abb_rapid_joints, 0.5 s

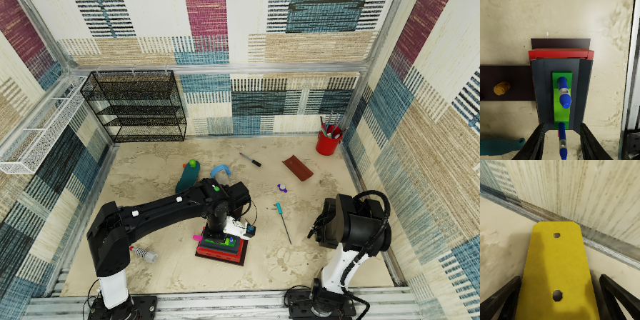R joints -14 102 17 47 38 26, 281 -486 18, 44 -75 -49, -86 -51 2, 92. L joints -58 109 92 -74 -1 45, 189 8 118, -2 3 -100, -97 22 3, 39. Camera -122 -65 881, 63 0 -77, -3 -100 -2
T_ROB_R: MoveAbsJ [-14.4,101.5,17.0,46.5,37.6,25.6], vmax, fine, tool0;
T_ROB_R: g_MoveTo 92.5;
T_ROB_L: MoveAbsJ [-57.9,109.0,91.6,-74.2,-0.7,45.1], vmax, fine, tool0;
T_ROB_L: g_MoveTo 38.8;

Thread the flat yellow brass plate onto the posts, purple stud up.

T_ROB_R: MoveAbsJ [-14.3,101.7,16.8,47.4,36.1,25.3], vmax, fine, tool0;
T_ROB_R: g_MoveTo 51.1;
T_ROB_L: g_MoveTo 38.6;
